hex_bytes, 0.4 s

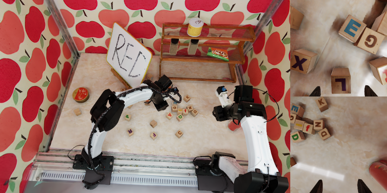R 346 775 364, -10 91 41, 97 0 23, 48. L 84 898 475, 28 95 16, 41 4 -91, 55. Camera 955, -1 86 51, 100 1 0

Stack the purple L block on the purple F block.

8008008008008008007ED7FF8008047FB7FE8016AC
